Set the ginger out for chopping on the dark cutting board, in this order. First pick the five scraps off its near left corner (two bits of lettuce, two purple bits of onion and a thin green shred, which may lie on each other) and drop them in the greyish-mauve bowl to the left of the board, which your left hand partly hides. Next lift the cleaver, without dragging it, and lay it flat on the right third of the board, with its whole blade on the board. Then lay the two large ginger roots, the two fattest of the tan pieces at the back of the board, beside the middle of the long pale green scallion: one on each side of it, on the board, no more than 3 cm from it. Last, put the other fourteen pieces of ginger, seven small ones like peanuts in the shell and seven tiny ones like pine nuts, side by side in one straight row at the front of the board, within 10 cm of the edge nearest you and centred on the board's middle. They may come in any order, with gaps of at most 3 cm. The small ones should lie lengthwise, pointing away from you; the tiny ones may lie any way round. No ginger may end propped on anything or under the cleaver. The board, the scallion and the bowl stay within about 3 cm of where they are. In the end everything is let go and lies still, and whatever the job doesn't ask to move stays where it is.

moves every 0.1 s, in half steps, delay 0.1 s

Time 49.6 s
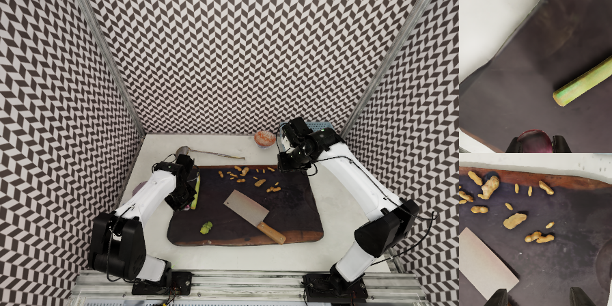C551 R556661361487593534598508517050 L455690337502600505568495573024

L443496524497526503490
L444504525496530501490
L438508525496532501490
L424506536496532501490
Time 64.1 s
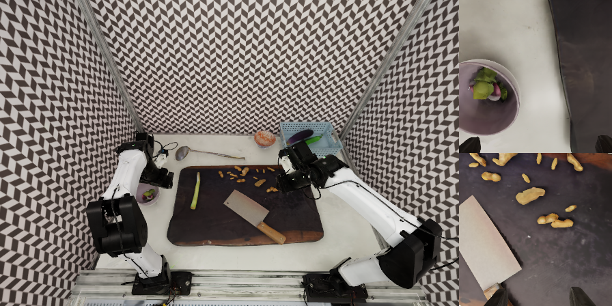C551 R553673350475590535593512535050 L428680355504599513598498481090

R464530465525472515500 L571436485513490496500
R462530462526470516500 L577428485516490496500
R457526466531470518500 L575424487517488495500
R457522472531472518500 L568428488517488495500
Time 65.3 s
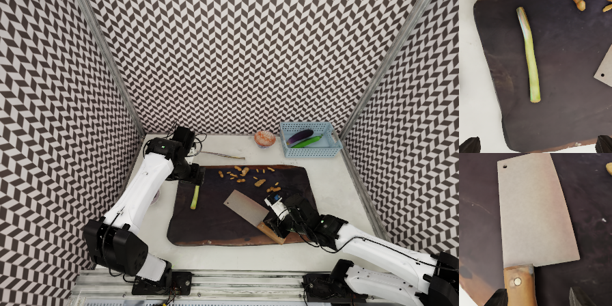C551 R541697327447574541569510571050 L462663349509596525599495485090

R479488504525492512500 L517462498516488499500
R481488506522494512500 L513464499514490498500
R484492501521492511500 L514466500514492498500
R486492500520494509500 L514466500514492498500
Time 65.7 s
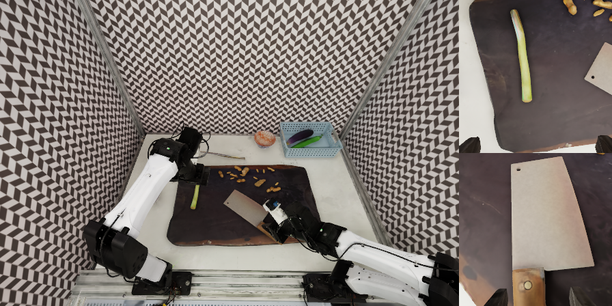C551 R539698326442569544566507575050 L466661348508596527599495488090

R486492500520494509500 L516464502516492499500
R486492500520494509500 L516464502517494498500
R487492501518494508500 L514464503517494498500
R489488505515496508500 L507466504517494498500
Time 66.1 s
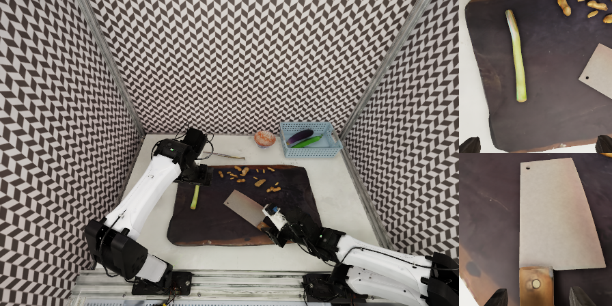C551 R538700324439566545562505578050 L469661347508596528599495488090

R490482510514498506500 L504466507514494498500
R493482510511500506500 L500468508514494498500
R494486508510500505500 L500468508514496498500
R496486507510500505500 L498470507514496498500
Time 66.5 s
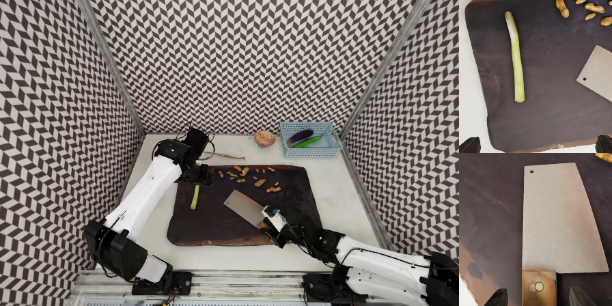C551 R537700324438564545561503579050 L469660347508595529599495489090

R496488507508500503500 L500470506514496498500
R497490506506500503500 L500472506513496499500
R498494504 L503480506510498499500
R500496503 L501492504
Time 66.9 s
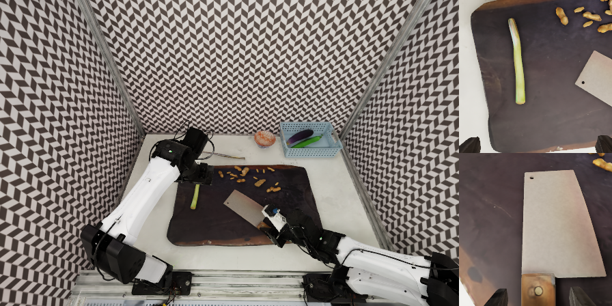C551 R536699325437562547561502579050 L469657348508594534599495491090

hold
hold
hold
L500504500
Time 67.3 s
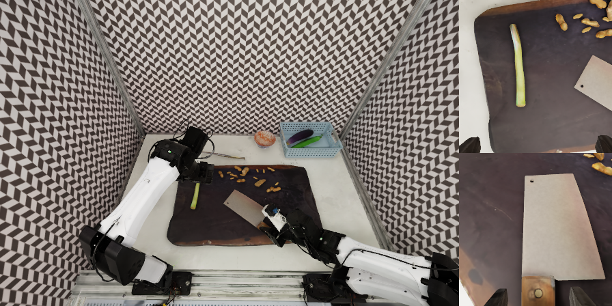C551 R536698325436561548561502579050 L469656348508593536599495491090

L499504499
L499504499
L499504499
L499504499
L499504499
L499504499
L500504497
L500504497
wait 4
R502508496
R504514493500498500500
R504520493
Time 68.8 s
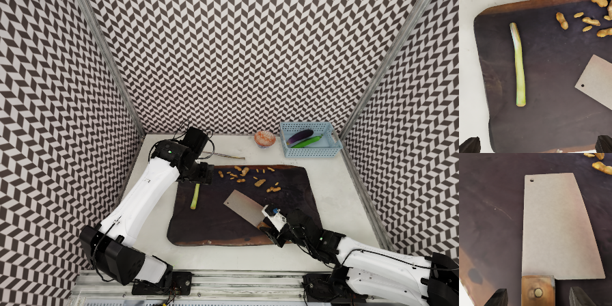C551 R536699325437561547561502579050 L469657348508593535599495491090

R501516499503496503500
R494514503504496504500
R491518505504496504500
R491518505504496504500
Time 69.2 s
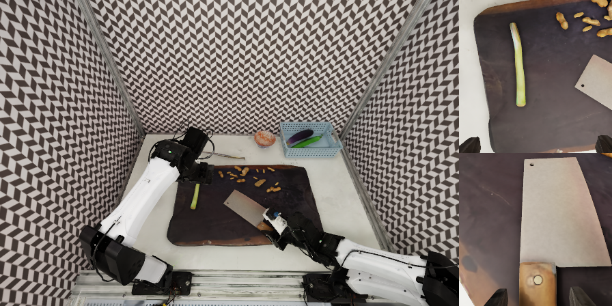C551 R538704323437563546560501580050 L469657348508593535599495491090

R490512507505498506500
R488502508505498506500
R488502508504498507500
R490504507504498507500
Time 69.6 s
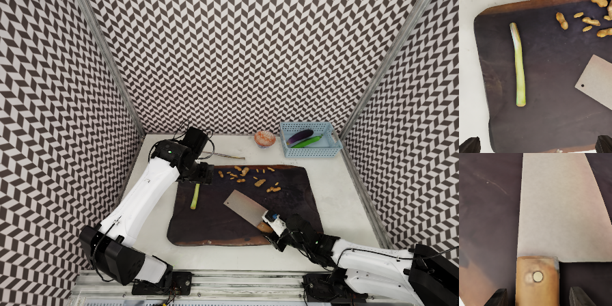C551 R538708323437563546560501580050 L469657348508593535599495491090

R491510505503498506500
R491504505504498504500
R490496507505498506500
R494496503
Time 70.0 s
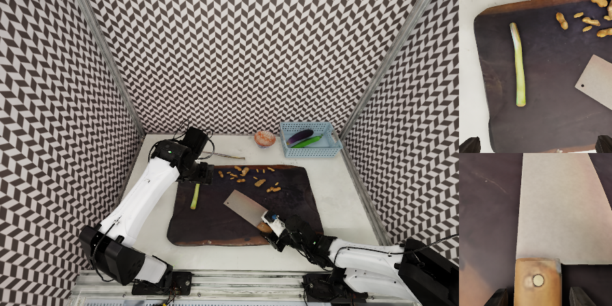C551 R537709324437562546559501580050 L469657348508593535599495491090

R494496503
R494496503
R494496503
R496498501
